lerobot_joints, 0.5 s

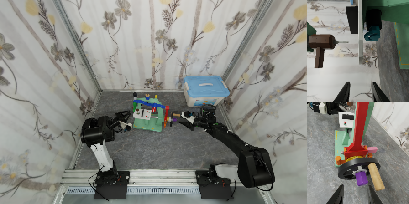R joints 10 75 41 -5 -47 -45, 309 -129 170, 41 81 -43, 91 -34 22, 34. L joints 12 113 31 82 60 90, 393 241 127, 67 -74 -1, -1 1 -100, 32. Camera -126 60 897, 63 0 -78, 0 -100 0
{"right_j1.pos": 9.9, "right_j2.pos": 74.9, "right_j3.pos": 40.9, "right_j4.pos": -5.3, "right_j5.pos": -46.9, "right_j6.pos": -45.1, "right_grip.pos": 36, "left_j1.pos": 11.9, "left_j2.pos": 113.2, "left_j3.pos": 30.6, "left_j4.pos": 81.9, "left_j5.pos": 59.7, "left_j6.pos": 90.2, "left_grip.pos": 34}

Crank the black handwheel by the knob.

{"right_j1.pos": -0.1, "right_j2.pos": 87.9, "right_j3.pos": 48.8, "right_j4.pos": -10.6, "right_j5.pos": -67.1, "right_j6.pos": -63.2, "right_grip.pos": 36, "left_j1.pos": 11.9, "left_j2.pos": 113.2, "left_j3.pos": 30.6, "left_j4.pos": 81.9, "left_j5.pos": 59.7, "left_j6.pos": 90.2, "left_grip.pos": 34}
